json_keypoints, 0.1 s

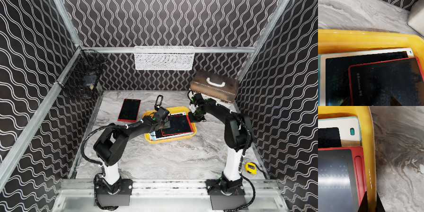R 402 -175 57, 15 13 -98, 16 -98 -11, 8. L 367 29 85, 52 -27 -81, 2 -95 32, 62. Camera -119 58 882, 62 0 -78, 1 -100 0
{"right": {"points": [384.2, -190.5, 174.4, 399.7, -161.0, 58.3, 404.0, -188.4, 55.2]}, "left": {"points": [304.0, 60.9, 181.9, 367.6, -9.7, 97.9, 366.2, 67.8, 71.6]}}

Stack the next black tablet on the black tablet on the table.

{"right": {"points": [385.0, -182.2, 166.3, 401.4, -146.5, 52.5, 404.4, -165.9, 48.6]}, "left": {"points": [316.3, 66.9, 194.4, 390.7, -10.2, 127.9, 383.2, 55.5, 88.1]}}
